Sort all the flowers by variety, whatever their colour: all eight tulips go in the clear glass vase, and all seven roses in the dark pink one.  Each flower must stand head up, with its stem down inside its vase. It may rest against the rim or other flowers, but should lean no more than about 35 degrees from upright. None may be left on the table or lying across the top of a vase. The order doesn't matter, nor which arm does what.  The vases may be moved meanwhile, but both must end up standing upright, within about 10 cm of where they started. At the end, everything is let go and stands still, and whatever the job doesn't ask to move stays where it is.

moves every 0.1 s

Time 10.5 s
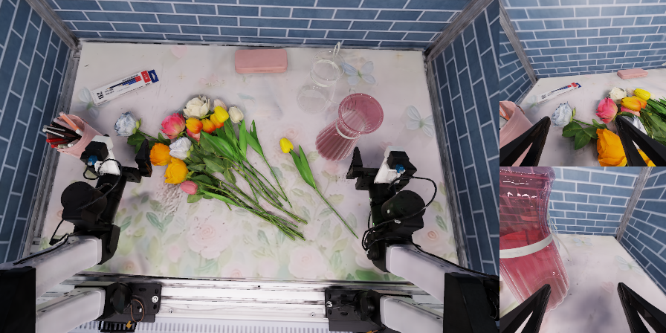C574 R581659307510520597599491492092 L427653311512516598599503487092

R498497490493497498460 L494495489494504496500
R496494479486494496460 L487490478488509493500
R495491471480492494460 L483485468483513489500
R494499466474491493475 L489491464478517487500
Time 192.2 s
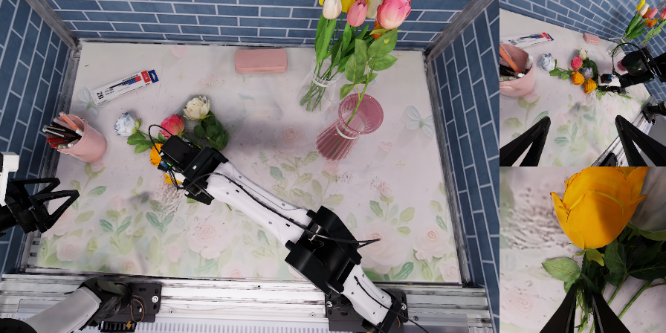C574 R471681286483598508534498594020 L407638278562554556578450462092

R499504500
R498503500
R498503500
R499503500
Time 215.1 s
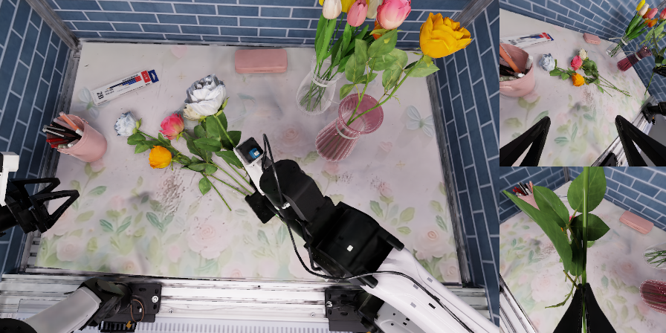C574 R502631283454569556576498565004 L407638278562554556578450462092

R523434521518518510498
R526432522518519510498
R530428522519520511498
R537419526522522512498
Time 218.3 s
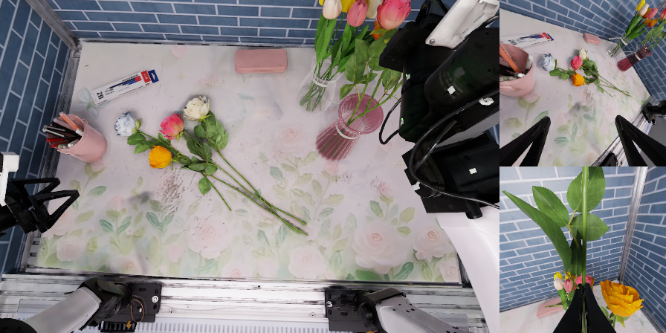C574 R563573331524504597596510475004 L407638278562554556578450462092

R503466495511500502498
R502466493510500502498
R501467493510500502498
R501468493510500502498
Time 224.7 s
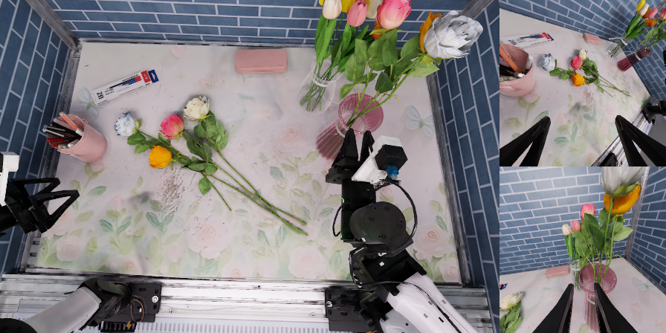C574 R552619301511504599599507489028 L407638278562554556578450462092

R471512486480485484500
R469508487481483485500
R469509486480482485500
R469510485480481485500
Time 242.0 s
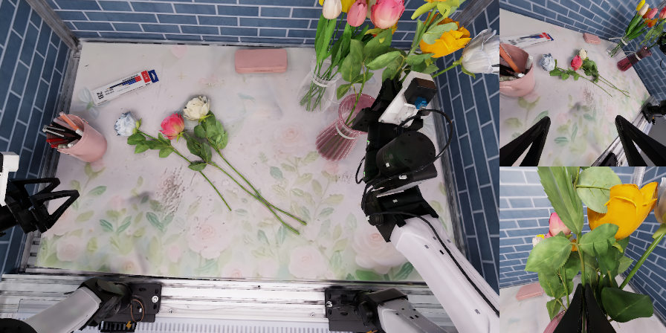C574 R568613325522501598597503478004 L407638278562554556578450462092

R497514499505502502498
R497509499504502502498
R499504500504501502526
R499502500503501501526
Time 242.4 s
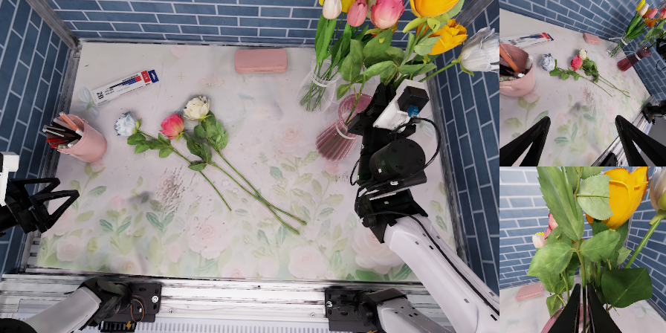C574 R568615325523498597597505478019 L407638278562554556578450462092

R499503501502501501518
R499506501
R499507501
R499509501
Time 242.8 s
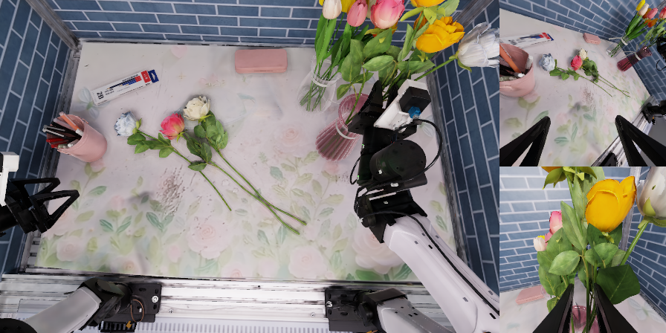C574 R568615325523496597597505477028 L407638278562554556578450462092

R496506486
R493501471
R492494458
R497486465
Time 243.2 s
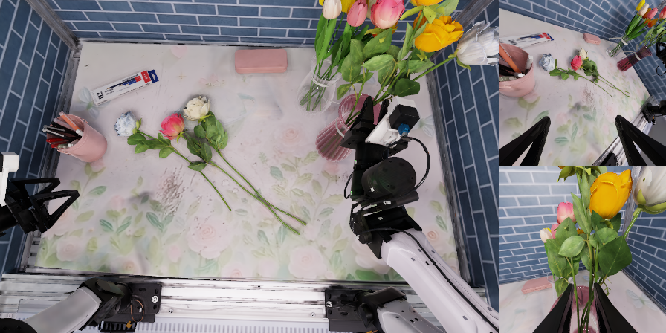C574 R564617317521497598598505479028 L407638278562554556578450462092

R493488468497499499500
R486499469491497496500
R480506467487495495500
R475510470483492492500
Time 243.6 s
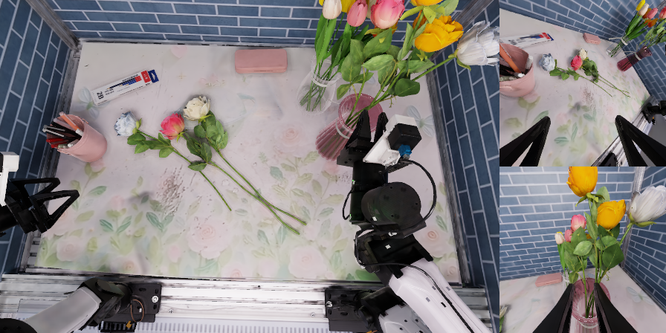C574 R557613307516499599599504484028 L407638278562554556578450462092

R473515477479490490500
R469516483476488488500
R468509485476487489500
R467508485477486489500
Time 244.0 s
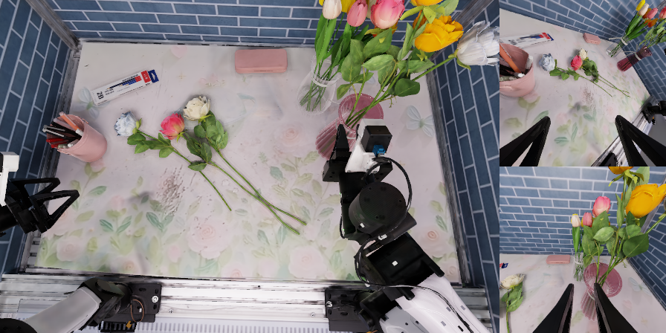C574 R548616303506516599600494495028 L407638278562554556578450462092

R466511484476485489500
R465518484475484488500
R466520483474483488500
R467518482475483488500
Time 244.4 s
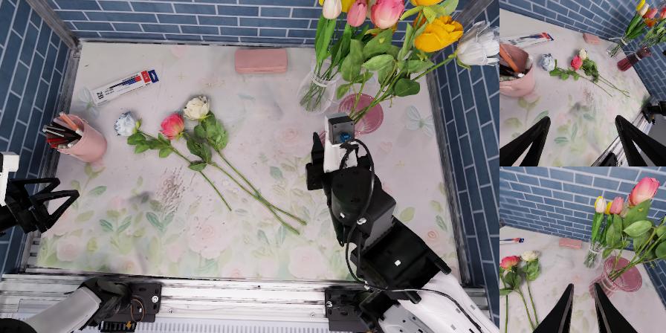C574 R535618300492539592598485515028 L407638278562554556578450462092

R468516482475483489500
R468516481475483490500
R469516480475483490500
R470517479475483490500
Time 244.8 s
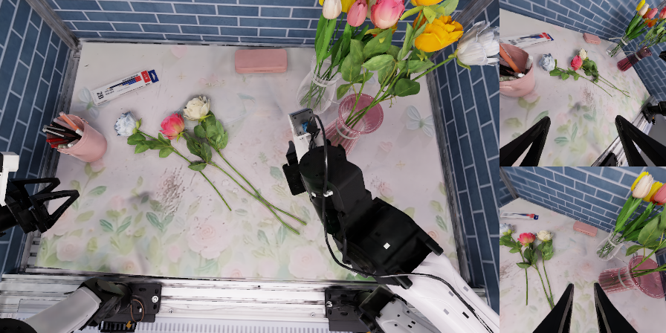C574 R524622297483559579592482534028 L407638278562554556578450462092

R471516478476482489500
R472516477476482489500
R473516477476481489500
R473516476476481489500
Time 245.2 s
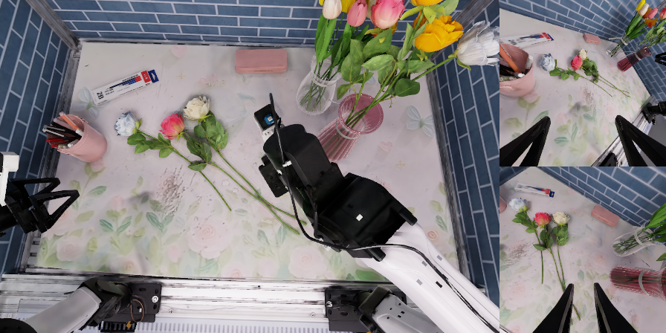C574 R513626294478576561584484551028 L407638278562554556578450462092

R474516476475481489500
R484512478481485491500
R487511478482486492500
R491509478483487492500
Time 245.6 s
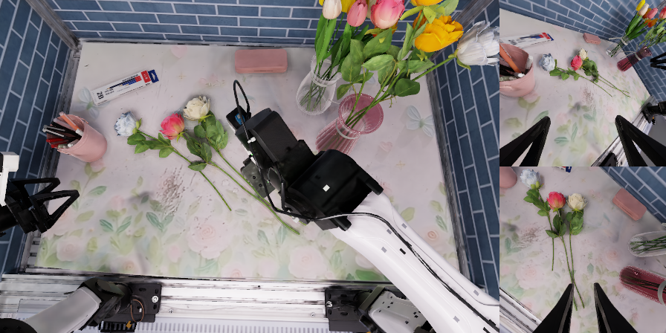C574 R506631291477587544576488564028 L407638278562554556578450462092

R487506481484487493500
R492505483488490494500
R495506482488491494500
R497504483489491495500
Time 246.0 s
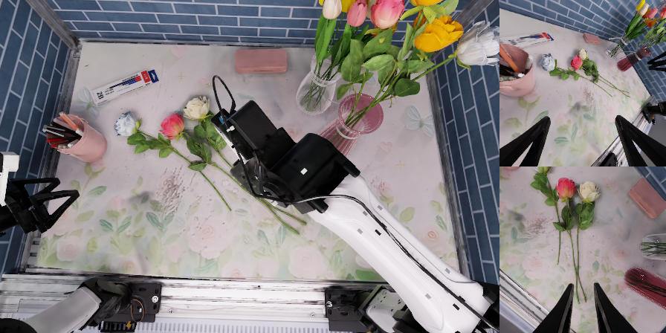C574 R502633289478592533571491570028 L407638278562554556578450462092

R495502486490491496500
R495503486490492496500
R495503485490492495500
R495503486490492496500
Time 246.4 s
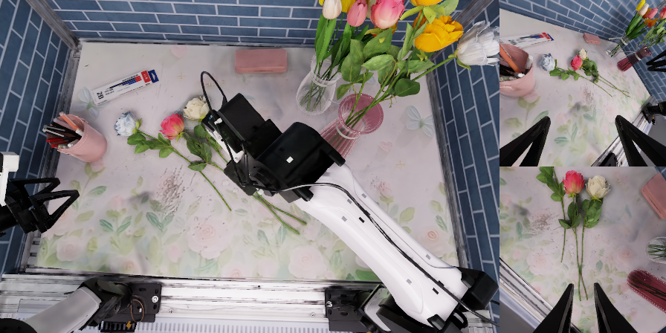C574 R499634288479594526567494574028 L407638278562554556578450462092

R497503486491493496500
R500502487492494497500
R502500488494495497500
R503498489495496498500
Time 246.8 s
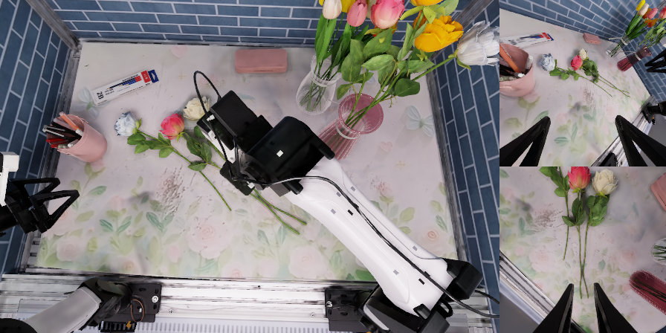C574 R498635287480595522565496576028 L407638278562554556578450462092

R503498490496496498500
R502498491496497499500
R502498491496497499500
R501499492497497499500
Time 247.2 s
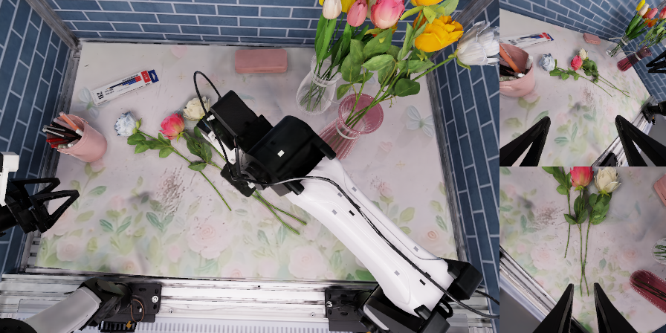C574 R498634286480596520563497577028 L407638278562554556578450462092

R501500494497498499500
R501501497
hold
hold
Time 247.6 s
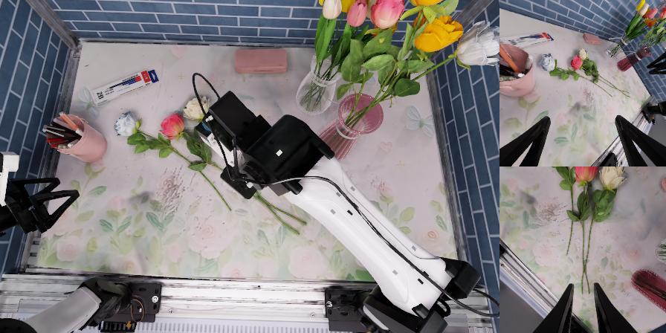C574 R498634285480597517562499579028 L407638278562554556578450462092

hold
hold
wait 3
R496514504500500500490
R491528507500500499490
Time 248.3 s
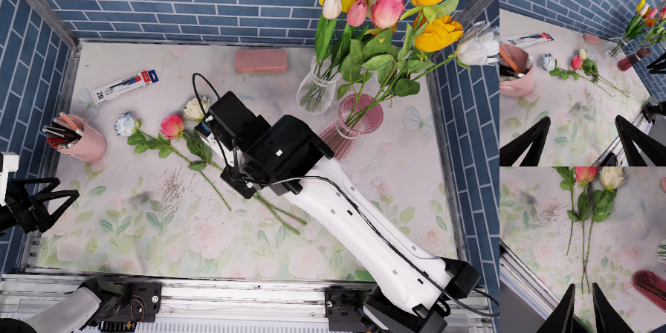C574 R498635285480596517562499579022 L407638278562554556578450462092

R489537508499500498494
R487545510498500497500
R486546512
R486542512
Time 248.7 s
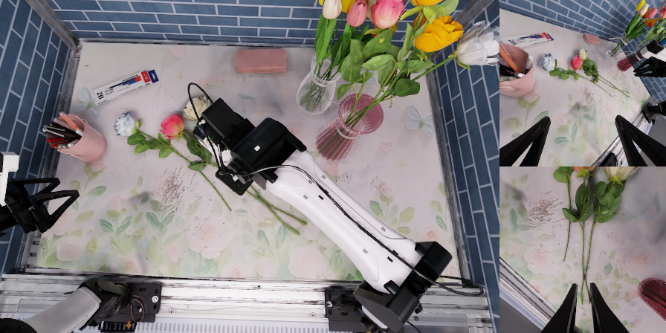C574 R495647288483597515562499579019 L407638278562554556578450462092

R486542511500501499500
R485542512
R486541511500501499500
R488544509
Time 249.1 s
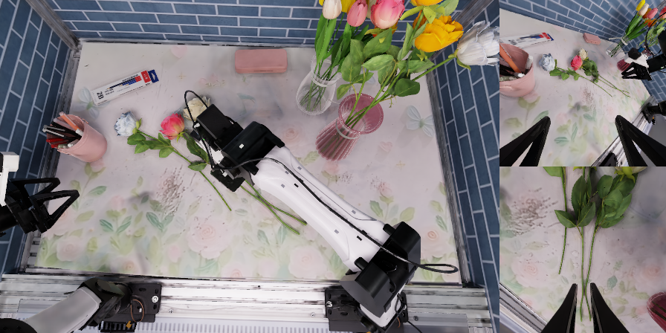C574 R491659291484598514562499579019 L407638278562554556578450462092

R488545509499500498500
R490540507
R491540506
R493536504
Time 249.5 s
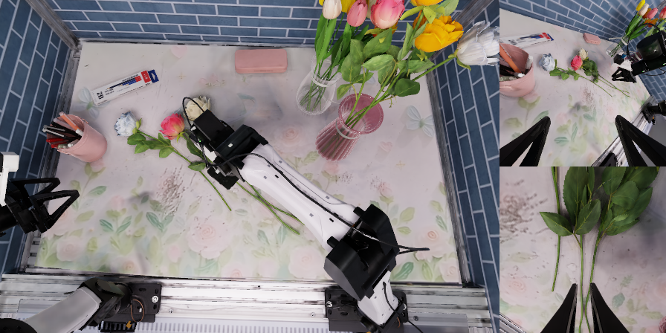C574 R488671294485598513562499579019 L407638278562554556578450462092

R494532502
R496530501
R496527500
R497522499
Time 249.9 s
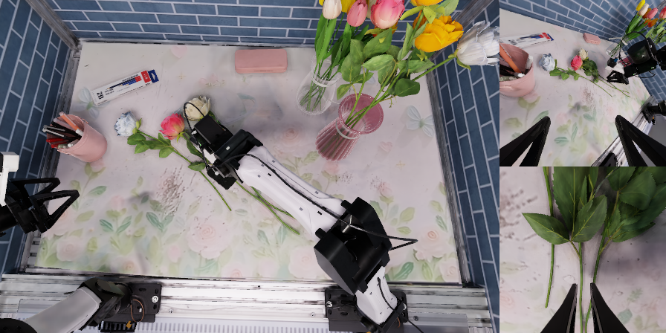C574 R486678296485598513562499579019 L407638278562554556578450462092

R498520498
R499518498
R500517496
R501517496
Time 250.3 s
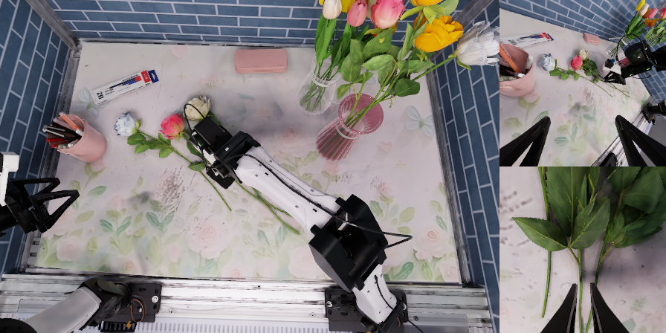C574 R485681297484598514562499579019 L407638278562554556578450462092

R501517495
R500517496
R498516496
R499514495
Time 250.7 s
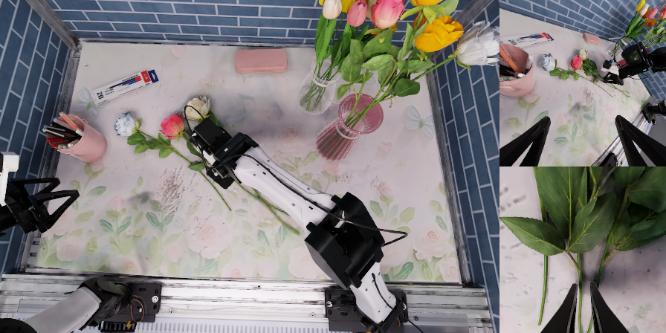C574 R485683297484598514562499579019 L407638278562554556578450462092

R499510496
R499506497
R499505497
R499505497
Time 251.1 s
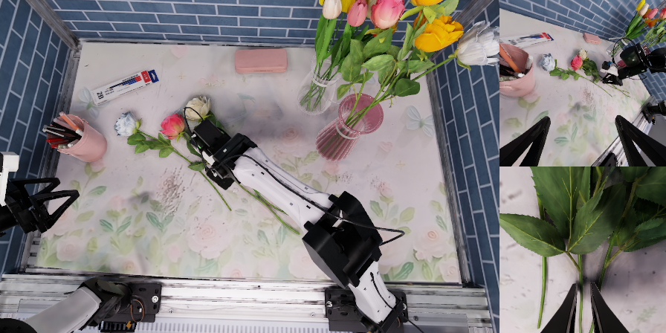C574 R485684296485598513562499579019 L407638278562554556578450462092

R499505497
R500505497
R501505498
R502504498
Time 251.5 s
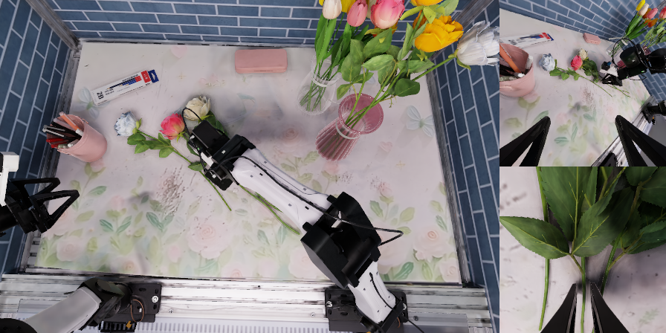C574 R484685296484598514561499579019 L407638278562554556578450462092

R503504498
R503503498
R502501499
R502501499
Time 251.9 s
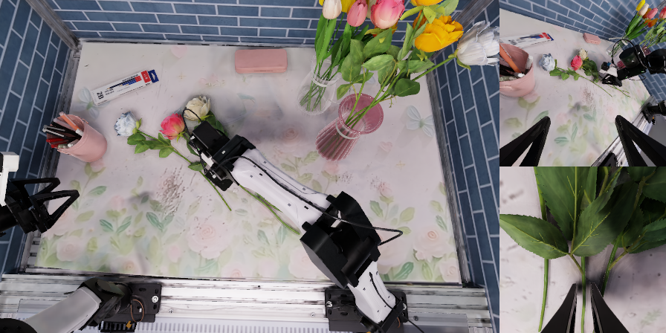C574 R484685296485598513562499579019 L407638278562554556578450462092

R501501500500500500482
R500501500500500500482
R502483500503500504495
R502465499507500508500
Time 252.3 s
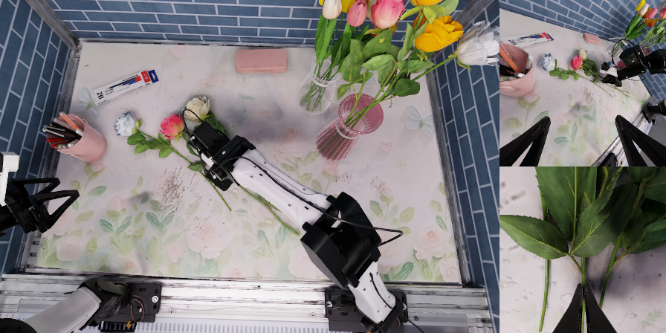C574 R484685295484598514562499579004 L407638278562554556578450462092

R505442498511500513500
R504420499515500519500
R496425506515500518497
R496419507517500521497
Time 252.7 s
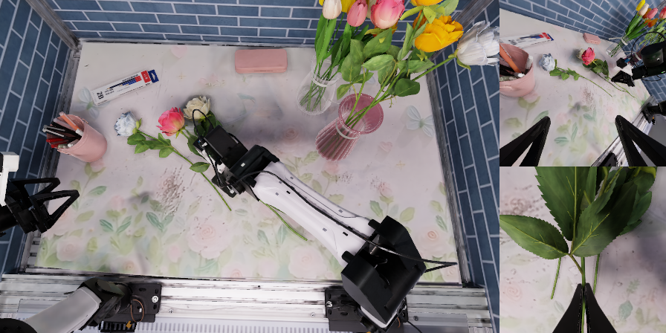C574 R487670293474594523562498579004 L407638278562554556578450462092

R500422504517500522497
R510421497517501521497
R511410497519501523497
R503425503516501519497
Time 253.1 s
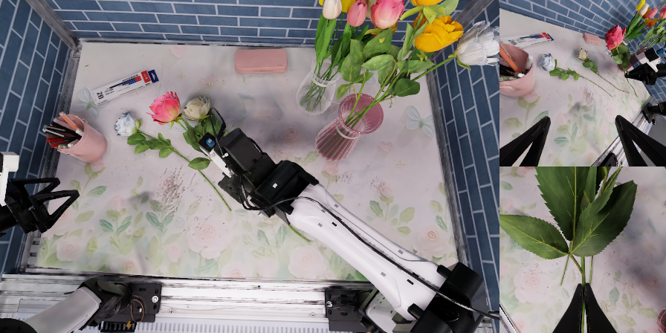C574 R490651290460584536562496578004 L407638278562554556578450462092

R509428510517506516497
R517433516517512513497
R527428519519517511497
R534417522522520511497
